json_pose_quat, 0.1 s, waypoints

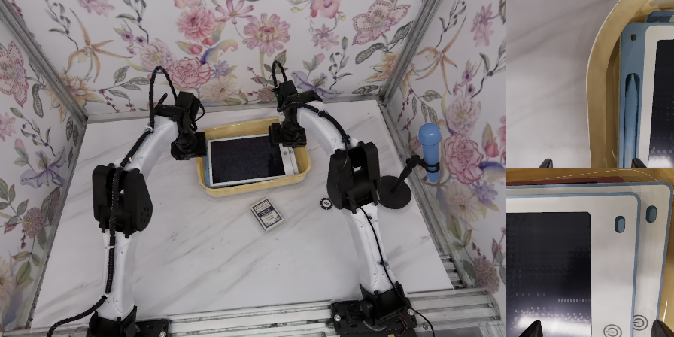R 509 -145 65, 21 12 -97, 1 -99 -12, 64. L 494 137 71, 23 -7 -97, 3 -100 8, 46. Camera -84 -14 847, 55 -3 -84, -8 -100 -2
{"right": {"position": [0.509, -0.145, 0.065], "rotation": [0.062, -0.992, 0.000, -0.106], "gripper": 0.064}, "left": {"position": [0.494, 0.137, 0.071], "rotation": [0.036, 0.993, 0.018, 0.113], "gripper": 0.046}}

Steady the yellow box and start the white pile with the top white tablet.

{"right": {"position": [0.507, -0.145, 0.055], "rotation": [0.064, -0.992, -0.001, -0.110]}, "left": {"position": [0.493, 0.153, 0.058], "rotation": [0.038, 0.992, 0.016, 0.115]}}
